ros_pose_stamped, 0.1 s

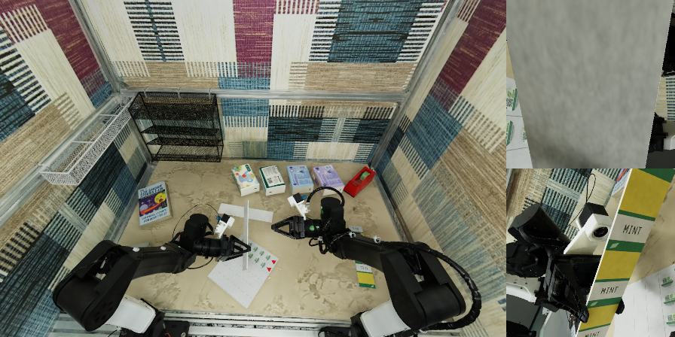R 274 -61 159, 6 99 -15, 43 -16 -89, 92. L 221 44 99, 7 -95 -31, -16 -32 93, 51. Camera -102 -1 834, 69 3 -72, 3 -100 -1
right_pose: {position: {x: 0.2743, y: -0.0607, z: 0.1588}, orientation: {x: -0.744, y: -0.148, z: -0.164, w: 0.631}}
right_gripper: {position: 0.0922}
left_pose: {position: {x: 0.2213, y: 0.0445, z: 0.0995}, orientation: {x: 0.809, y: -0.047, z: 0.076, w: 0.581}}
left_gripper: {position: 0.0510}

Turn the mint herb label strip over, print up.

right_pose: {position: {x: 0.2642, y: -0.0520, z: 0.1549}, orientation: {x: -0.700, y: -0.131, z: -0.137, w: 0.689}}
left_pose: {position: {x: 0.2232, y: 0.0069, z: 0.1362}, orientation: {x: 0.718, y: -0.121, z: 0.123, w: 0.674}}
left_gripper: {position: 0.0442}
